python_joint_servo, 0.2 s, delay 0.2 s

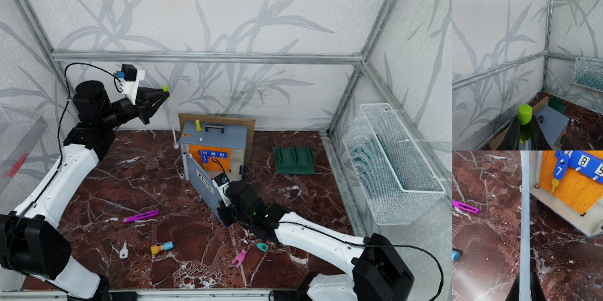R joints 47 73 44 -12 7 6, 266 -50 159, 61 46 -65, 60 -80 1, 5. L joints -9 90 88 3 43 -1, 442 118 453, 62 -79 1, -79 -62 -1, 12. Camera -151 -43 902, 65 -2 -76, -1 -100 2
right.servo_j([0.816, 1.274, 0.760, -0.211, 0.127, 0.097])
right.gripper.move(0.005)
left.servo_j([-0.152, 1.568, 1.542, 0.058, 0.748, -0.020])
left.gripper.move(0.012)

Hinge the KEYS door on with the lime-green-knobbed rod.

right.servo_j([0.829, 1.279, 0.826, -0.256, 0.114, 0.100])
right.gripper.move(0.000)
left.gripper.move(0.000)
